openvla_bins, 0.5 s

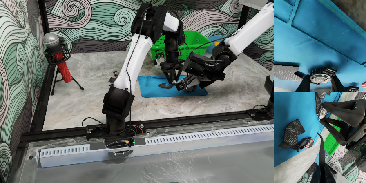R 247 -72 1056, -11 -4 99, -46 -88 -9, 8. L 168 -54 1148, 11 93 35, 78 -30 55, 36. Camera 557, 2 -86 -51

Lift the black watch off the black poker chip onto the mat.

113 125 136 128 128 129 0 128 128 128 128 128 128 85
